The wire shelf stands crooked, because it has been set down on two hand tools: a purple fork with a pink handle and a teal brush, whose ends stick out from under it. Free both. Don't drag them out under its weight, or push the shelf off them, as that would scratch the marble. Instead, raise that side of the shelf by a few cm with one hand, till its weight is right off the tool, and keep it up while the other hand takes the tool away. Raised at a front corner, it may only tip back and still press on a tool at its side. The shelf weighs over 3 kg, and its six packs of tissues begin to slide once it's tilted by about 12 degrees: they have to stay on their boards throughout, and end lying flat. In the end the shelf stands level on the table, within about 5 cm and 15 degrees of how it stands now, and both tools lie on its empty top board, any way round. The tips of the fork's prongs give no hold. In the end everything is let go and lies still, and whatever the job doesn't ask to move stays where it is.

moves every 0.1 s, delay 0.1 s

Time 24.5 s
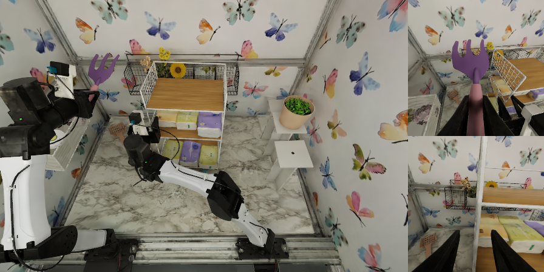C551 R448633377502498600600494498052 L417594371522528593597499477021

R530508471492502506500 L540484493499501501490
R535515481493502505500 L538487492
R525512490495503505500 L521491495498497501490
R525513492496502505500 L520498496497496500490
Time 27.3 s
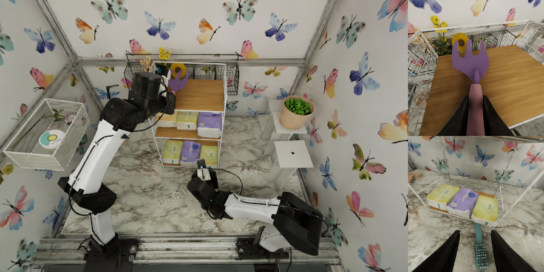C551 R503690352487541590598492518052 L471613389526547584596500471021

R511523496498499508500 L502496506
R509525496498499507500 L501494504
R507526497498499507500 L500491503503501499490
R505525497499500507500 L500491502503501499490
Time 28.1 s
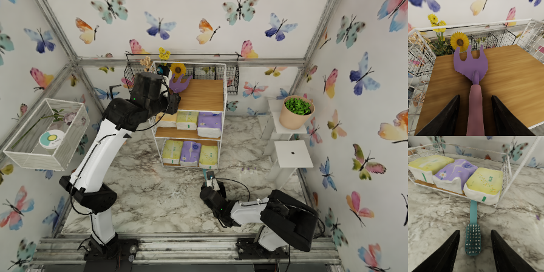C551 R510710348482551584597495524052 L471614390526546585596500470051

R497496504503502506500 L490479466
R498495504503503505500 L485475454503501499500
R500497504502503504500 L485474452503501499500
R501498503502503503500 L494479453507499498500
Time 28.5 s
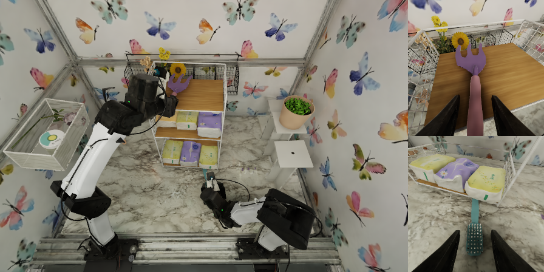C551 R509710348480550584597497525052 L469610381528546584595500469051

R502499503502503502500 L504490457509496498500
R502500502501503501500 L509499467508496499500
R503499502 L517495479514494496500
R503499502 L521492487519491493500
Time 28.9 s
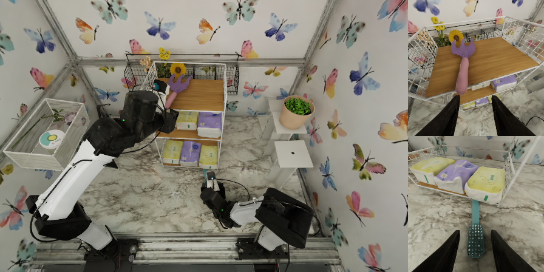C551 R509710348480549585597500523052 L474612368528543586595504468051

R502499501 L525494486520490493500
L530489487522491491500
L528485491524490489500
L525486493524489489500
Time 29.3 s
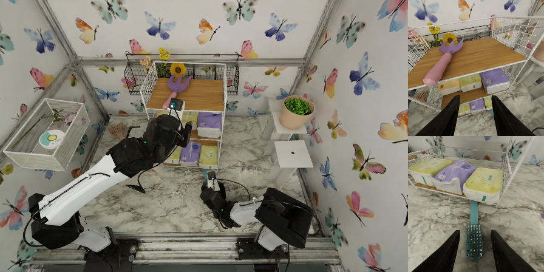C551 R510710348481548586598499522052 L486620363524529592596508472051

L526486494524489489500
L528486496524490489500
L531493499523490490500
L535500503522490493500
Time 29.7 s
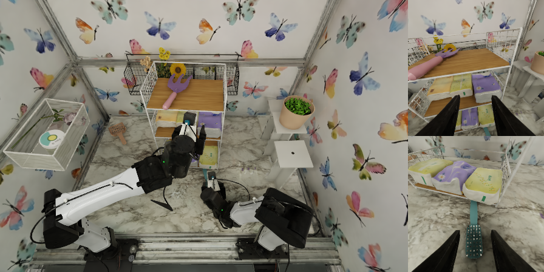C551 R510710348481548586598499522052 L497622361519508598598507480051

L536500506521491493500
L533497506520492493500
L518491503515494493500
L514488502514495494500
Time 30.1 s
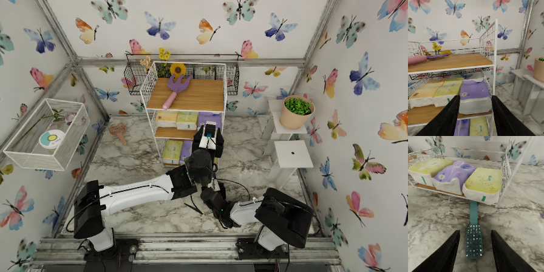C551 R510710348481548586598499522052 L509628364513493599599508487051

L512484502513496494500
L516488503512497495500
L517492503510498497500
L514492502509498497500
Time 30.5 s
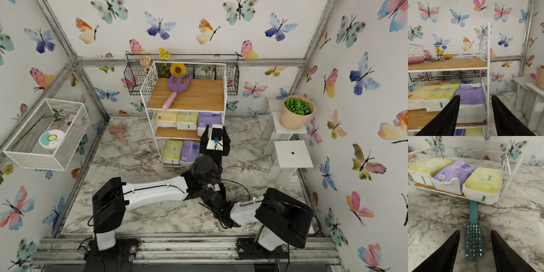C551 R510710348481548586598499522052 L514629367508481598600504493051

L511490500508498497500
L508489499506499498500
L507492499505499499500
L509493500505499500500
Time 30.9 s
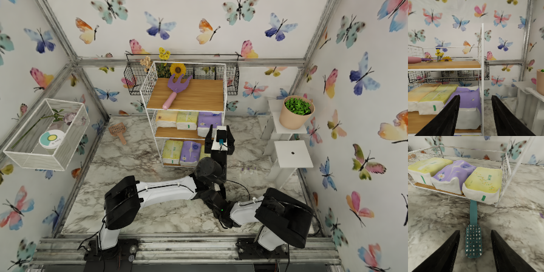C551 R510710348481548586598499522052 L516628367505475597600502495051

L511496501505499500500
L513499501504499501500
L510499500503500502500
L507496499502500502500
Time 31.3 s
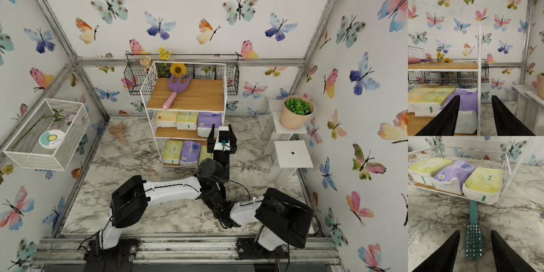C551 R510710348481548586598499522052 L519629368504472596600501496051

L505495498
L505495498
L505496499
L506497499
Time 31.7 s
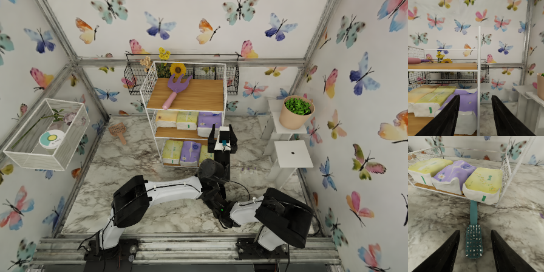C551 R510710348481548586598499522052 L518628368503471596600500497051

L506498499
L505501499
L504503499
L503502499
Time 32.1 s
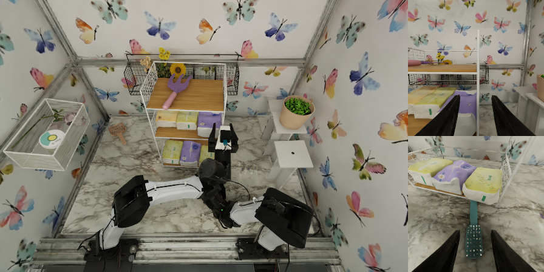C551 R510710348481548586598499522052 L519627368503471596600501497051

L503502500
L503502500
L502501500
hold
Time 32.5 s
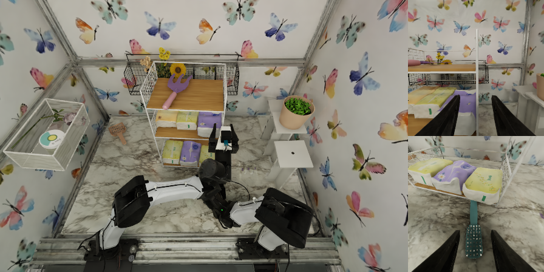C551 R510710348481548586598499522052 L519628368504471596600502497051

hold
hold
hold
hold
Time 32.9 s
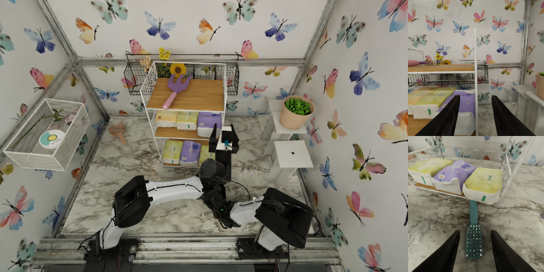C551 R510710348481548586598499522052 L520628368504471596600503496051

L500500505
L500500510
L500499523
L501498534
L499499538
R499501500 L497501537
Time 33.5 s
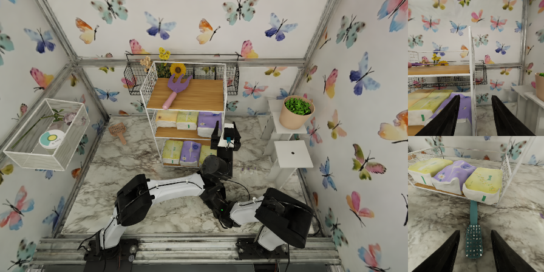C551 R510710348481548586598499522052 L522627373505470595600503495051

R499506501500499500500 L498502524
R498511502 L500501513
R497517502501498501500 L499500507500501498460
R497520503 L498498505501500497460
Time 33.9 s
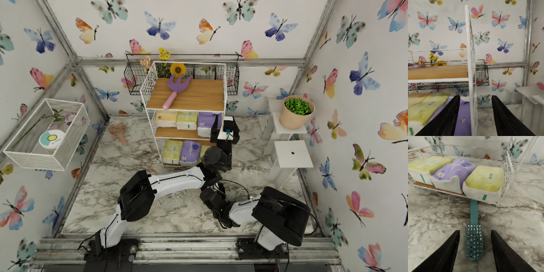C551 R509712349481549585597499522052 L522628379506471596600505495042

R498517502 L496496505501500496467
R499514501501498502500 L496494503501500496488
R500509501501498502500 L497489499503501495500
R501508500 L495484496504501495500
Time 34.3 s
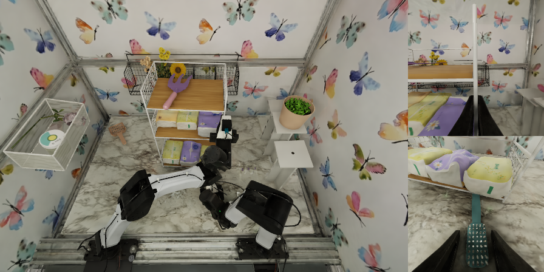C551 R508718350480549585597499524052 L521628380504471596600502496005

R503508499 L493477494505501493500
R503507498 L490471493506500491496
R504506497 L487466491507500489496
R505505497 L485460489509500487496
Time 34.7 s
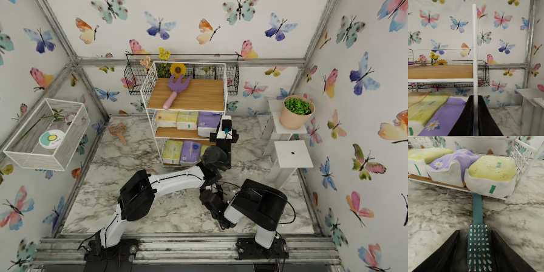C551 R507719350479548585597500524052 L521628380504471596600502496005

R505505497 L484458489509500486496
R505506497 L483456488509500486496
R506506497 L482456488509500485496
R505505497 L481456488509500485496
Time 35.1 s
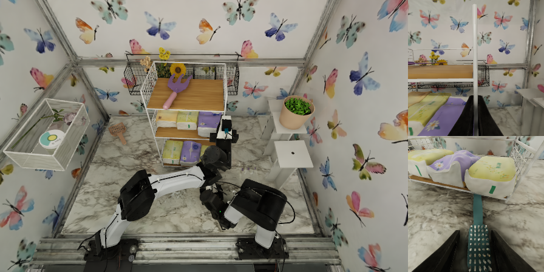C551 R508719350479548585597500524052 L521628380504471596600502496005

R503503499 L478456488509500484496
R501502499 L476456487509500484496
R501502499 L473456487509500483496
R501502499 L471456487509500482496
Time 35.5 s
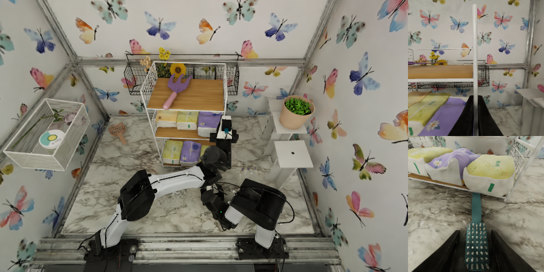C551 R508719350478547585597500524052 L521628380504470595600501496005

R501502499 L469456488509500482496
R501502499 L467456488508500482496
R501502499500500499460 L466456488508501482496
R501502499500500499460 L466456488507501481496
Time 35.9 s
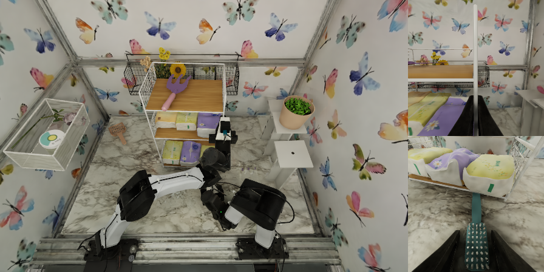C551 R508719350478547585597500524035 L519628378504469595600500496005

R501502499500500499466 L465457490507500481496
R501502499500500499468 L463457492507500481496
R501502499499500499468 L462457493507499481496
R501502499499500499468 L461457493507499480496
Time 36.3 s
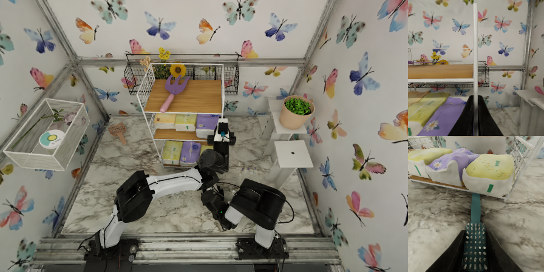C551 R508719350478547585597500525033 L518628377505469595600499494005

R501502499 L461457495507498480496
R501502499 L461457495506498480496
R501502499 L462457496506497481496
R501502499 L462457496506497481496
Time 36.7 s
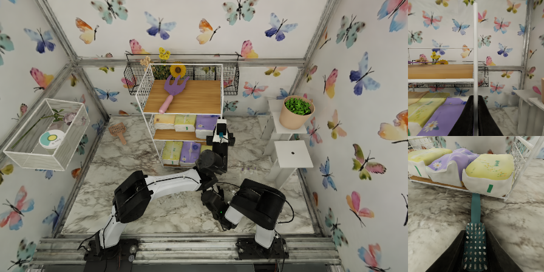C551 R508719350478547585597500525033 L518628376506468595600498493005

R501502499 L462457497506497481496
R501502499 L462457497506497481496
L463458497506497481496
R501502499 L465458498506496482496
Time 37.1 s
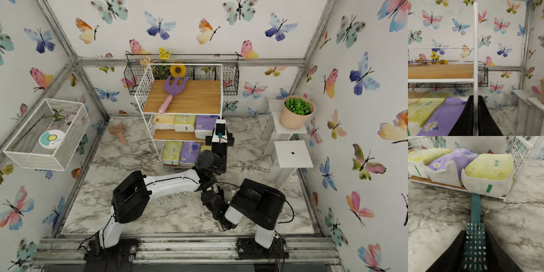C551 R508719350478547585597500525033 L517627376507469595600497492005

L467458498506496482496
R501502499 L469459498507496483496
L471460497507497484496
L474463495507497485496
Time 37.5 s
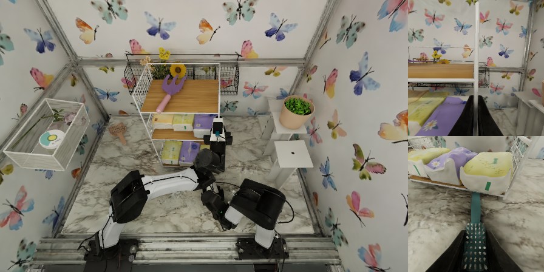C551 R508719350478547585597500524033 L515626377505469595600494493005

L479466493507498487496
L485470492507499489496
L491476491506501491496
L499481491506502493496
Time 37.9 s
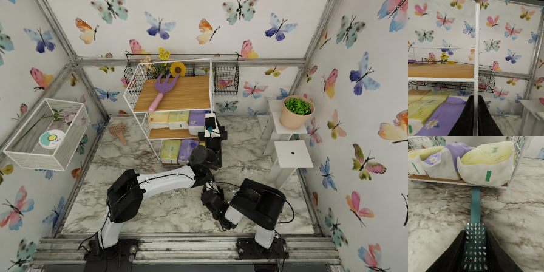C551 R508719350479547585597500524033 L508621378497468595599487499005

L504484490505504495496
L506486491505505496496
L507486491505505496496
L507487491505505496496
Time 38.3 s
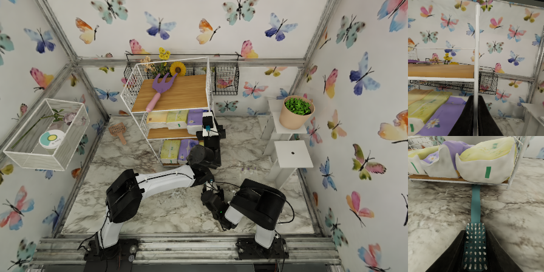C551 R508719350479547585597500524033 L507621378495468594599486500005

L507487491505505496496
L506487492505505496496
L504487493505504496496
L504487494505504496496
L504487494505504496496
L504487494505504496496
L505488494505504497496
L505490494505504497496
L506491494505504498496
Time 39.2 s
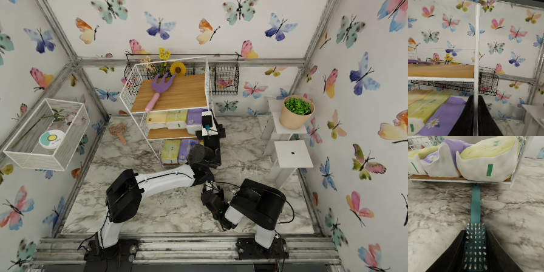C551 R508719350479547585597500524033 L506620378494468594599484501005

L506491494505505498496
L506491494505504498496
L505492494505504498496
L505491494505504498496
L505492494505504498496
L505492495505504498496
L504492496505504498496
L503492497505504498496
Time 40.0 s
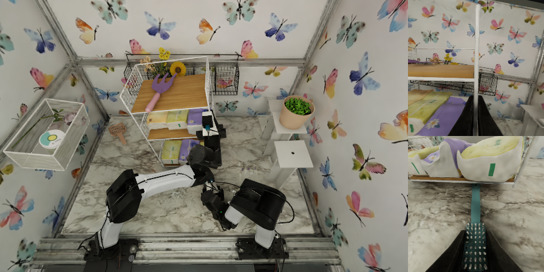C551 R508719350479547585597500524033 L507619377494467594599484500005

L502493497504503498496
L502493497505503498496
L502493498505503498496
L502493498505503498496
L502493497505503498496
R501500498 L502493497505503498496
R502499495 L502493497505503498496
R503497487 L502492497505503498496
R505496479 L502492497505504498496
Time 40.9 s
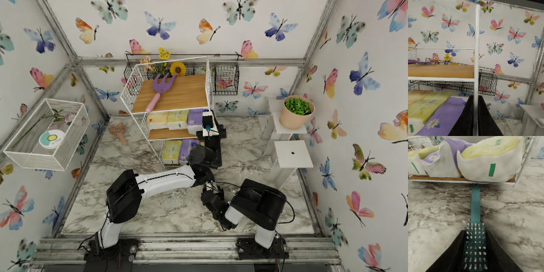C551 R509719349479548585597500524033 L507620377494467594599484500005

R505495470501500500490 L501492497505504498496
R506494466501500501490 L501492497505504498496
R506493465502500502490 L502492497504503498496
R507491466502500503490 L502493498504503498496
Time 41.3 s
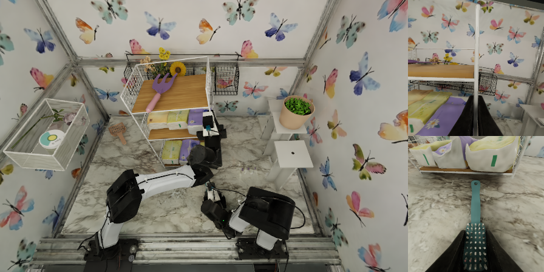C551 R510719339477549584596497528033 L507620377495467594599484500005

R505487472502500503490 L504495498504503499496
R503482477502500504490 L507498499504503500496
R500478486503500505490 L511502500503502501496
R498476493504500507490 L514505501503502503496
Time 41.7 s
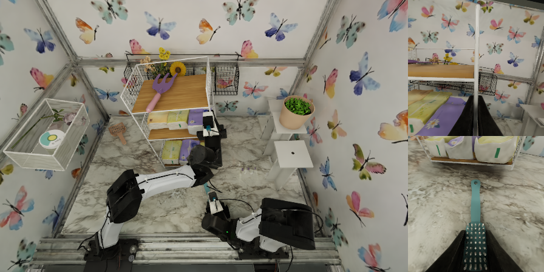C551 R512718326473553581594494535033 L508620377495467594599485500005

R497478501505502508490 L516507501502502503496
R494479504505503509490 L515508501502502504496
R490479506505503510490 L514509501502501504496
R489480506505503511490 L514510502502501504496
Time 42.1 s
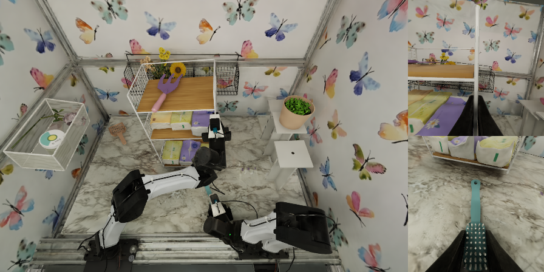C551 R514718325474554580593492536033 L513623377497468595600490499005

R487480506505503511490 L514510502502501504496
R487480506505503512490 L514511502502501504496
R487480506505503511490 L513511502502500504496
R487481506505502511490 L512510503502500504496
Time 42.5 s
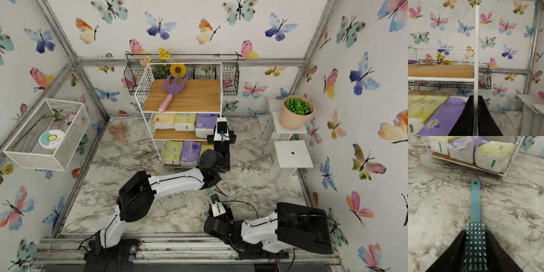C551 R515717325474553581593492535033 L519627377500468595600496499005

R487483505504502510490 L507507503502500502496
R489487504503501508490 L504506504502500502496
R492491503502501505490 L501506505502500502496
R496496501501500503490 L501506505
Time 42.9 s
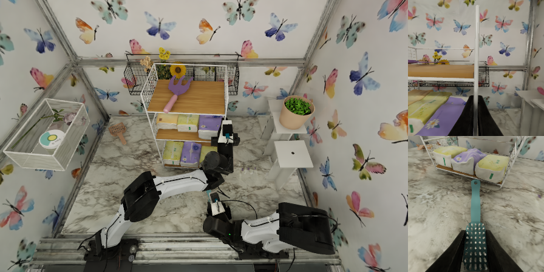C551 R512713326472549583594498533033 L521629377501468595600499498005

L501509507501500503496
L501511508500500504496
R501502499 L501511508500500505496
R501502499 L501512509499500505496
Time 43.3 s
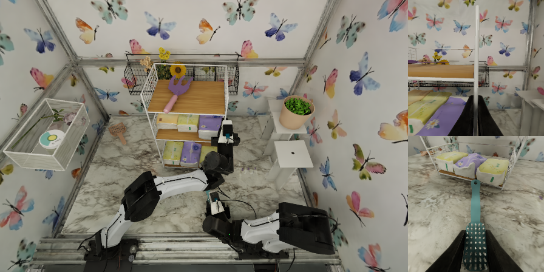C551 R511712327471547583595500533033 L521629377501467595600499498005

R502503499 L501512508499500505496
R501502499 L501512508500500505496
R501502499 L501510508500500504496
R501502499 L501509507500500504496
R502502500 L501508506500500503496
R502502500 L501507506
R502502500 L501507506
R501502500 L501507506
R501502500 L501507506
R501502500 L501507506
L501507506
L503507504
L503506503
L503506503
L503506503
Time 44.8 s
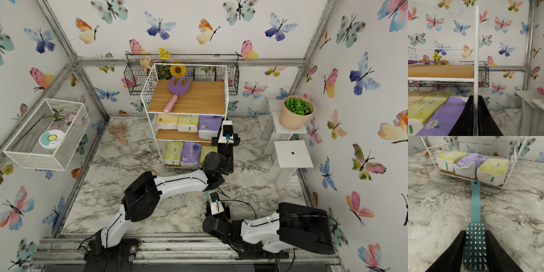C551 R511712327471547583594500533033 L522629377501467594600499498005

L503506503
L503506503
L502505503
L502505503
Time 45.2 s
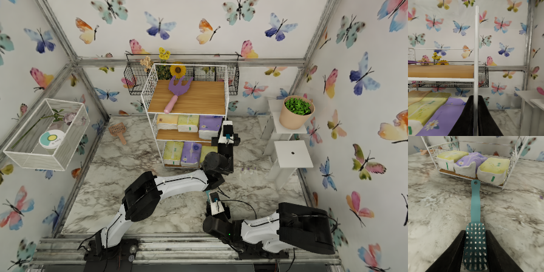C551 R511713326471548583594500533033 L522629377502466594600499497005

L502505503
L501505502
L501505502
L500504502
